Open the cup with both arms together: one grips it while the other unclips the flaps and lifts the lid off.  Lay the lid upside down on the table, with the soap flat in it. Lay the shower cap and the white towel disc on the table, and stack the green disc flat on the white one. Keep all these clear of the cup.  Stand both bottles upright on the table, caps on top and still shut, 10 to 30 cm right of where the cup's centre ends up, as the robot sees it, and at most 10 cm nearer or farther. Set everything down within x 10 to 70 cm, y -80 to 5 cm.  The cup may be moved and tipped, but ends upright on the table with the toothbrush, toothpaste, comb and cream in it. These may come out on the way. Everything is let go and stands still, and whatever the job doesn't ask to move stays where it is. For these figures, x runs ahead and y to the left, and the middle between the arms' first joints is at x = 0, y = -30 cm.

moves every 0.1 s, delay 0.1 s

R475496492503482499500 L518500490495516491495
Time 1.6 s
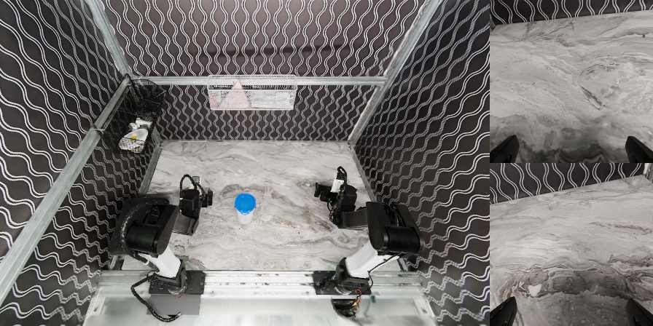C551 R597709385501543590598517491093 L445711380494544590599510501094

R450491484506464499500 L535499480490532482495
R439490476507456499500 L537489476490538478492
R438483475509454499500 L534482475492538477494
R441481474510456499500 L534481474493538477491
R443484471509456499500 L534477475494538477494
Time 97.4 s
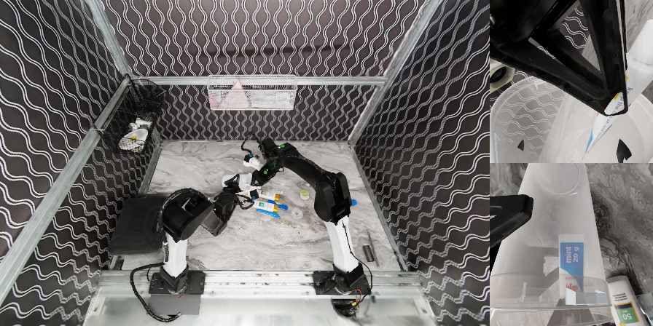C551 R508701378447584490557544570011 L496700383535516592538588471076

R498492499 L500504499
R499493499 L499505498
R500493499 L499506498498500503500
R500494500 L499506498498500503500
R501494500 L499507498498500503500
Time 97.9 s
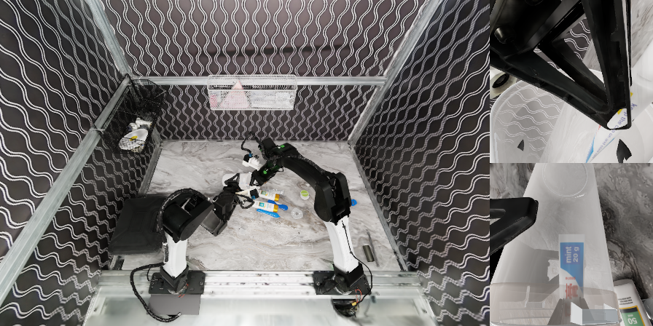C551 R507700377445583489555546569011 L497699384536514592539588472076

R501495500 L498507499498500503500
R501495500 L498507499
R501495500 L499505499
R501496500 L499504499
L499503500
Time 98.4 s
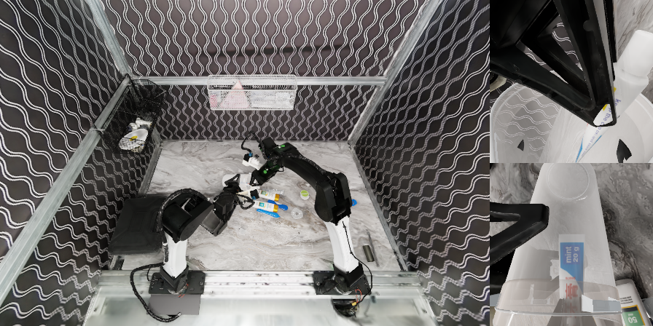C551 R507699377444582490555546570011 L497700383536516592537588470076

L499502500
L499502500
L499502500
L499502500
hold
L499502499
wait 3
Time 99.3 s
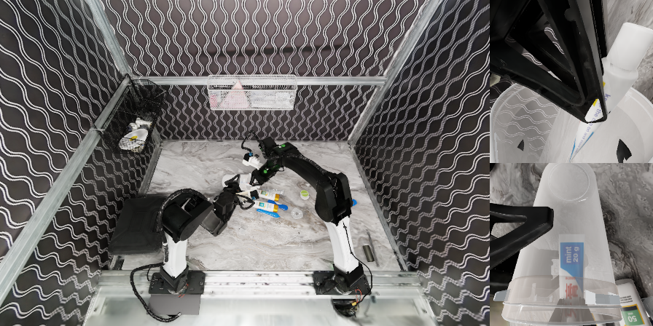C551 R507698377444582490555546570011 L497700383536516592536588470076

hold
hold
R500501500500500499514
R500501500500500499512
R500501500500500499507
hold
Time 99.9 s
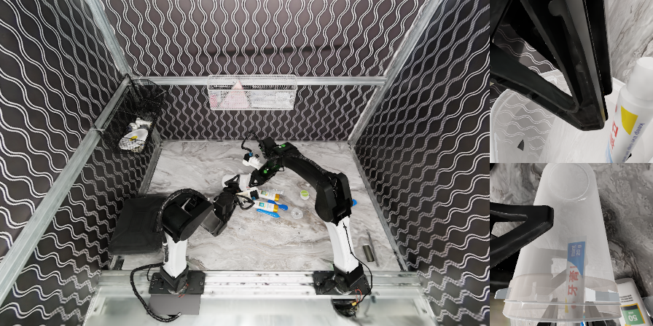C551 R507698377444582490555546570023 L497701383536517592536588470076

hold
R500502501
R518492489500499500500
R535482477500498499500
R553481478516491500500
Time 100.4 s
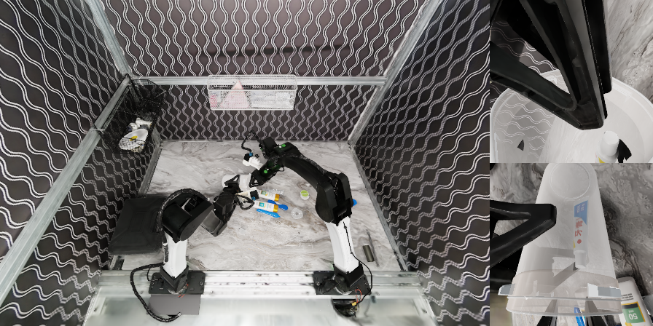C551 R508698375445583489555546570023 L496701383536517592536588470076

R562481490533486501500
R564500500547480501500
R560516509556477500500
R552541509550479499516
R546554509542483499516
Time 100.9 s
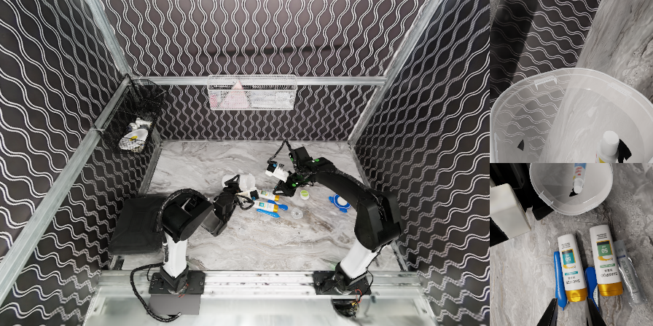C551 R534696365444582510541517590026 L496701383536517592536588470076

R529543504523491499509
R516527497506498499500
R503505501
R500502501
R500502500
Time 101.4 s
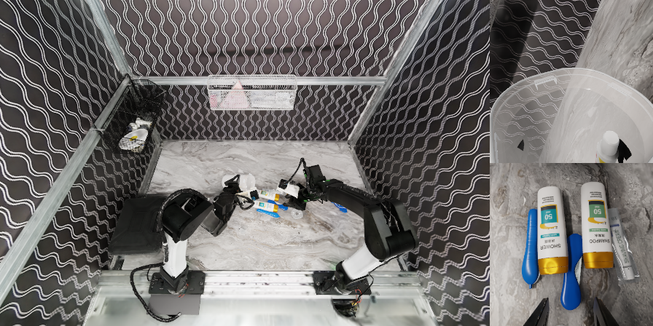C551 R545710363444581520534500594038 L496701383536517592536588470076

R500502500
R500502500
R500502500
R500503499
R500503498
R500503498
hold
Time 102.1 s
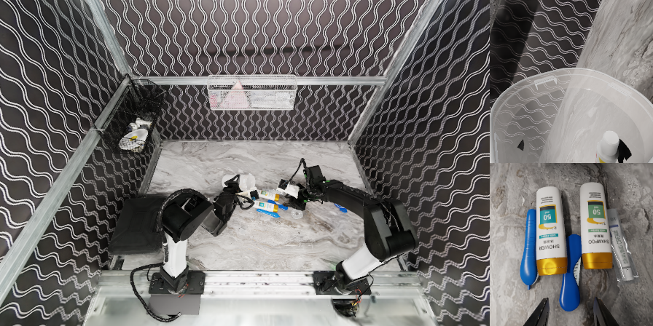C551 R545710363444580521534499594038 L496701383536516592536588470076

hold
hold
hold
R500511504502500501500
R500522509505499502500
R500531508504499501500
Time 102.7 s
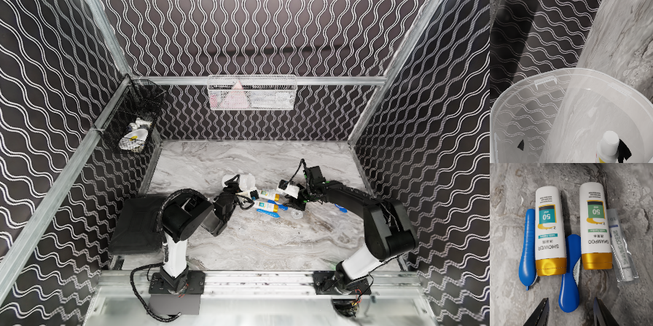C551 R545711364444580522534498594038 L496701383536516592536588470076

R501536507
R502532502499500500500
R503527498497500499500
R502517499
R502512500
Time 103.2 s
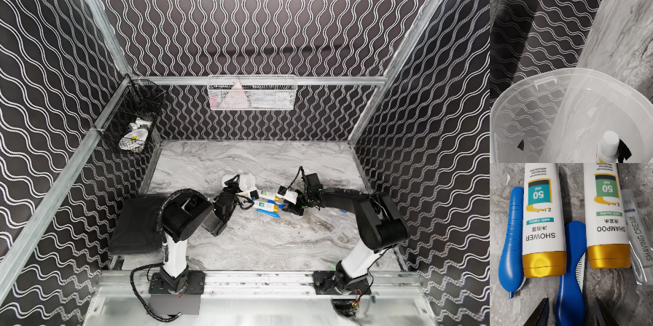C551 R545722363444580522534498594038 L497701383536516592536588470076

R502509500
R502509499
R502509499
R502509498
R502508498
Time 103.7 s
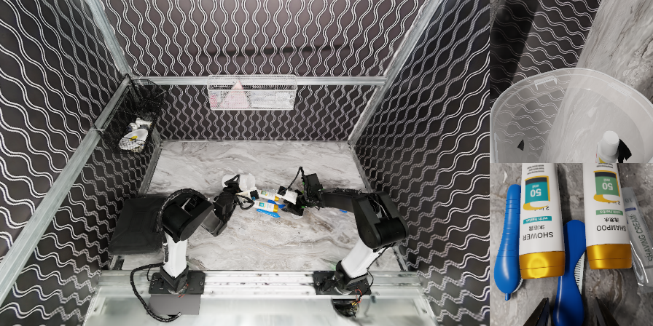C551 R546723363444580522534498594038 L497701383536517592536588470076

R501504499
R501503499
R501503499
R501503499
R502503499
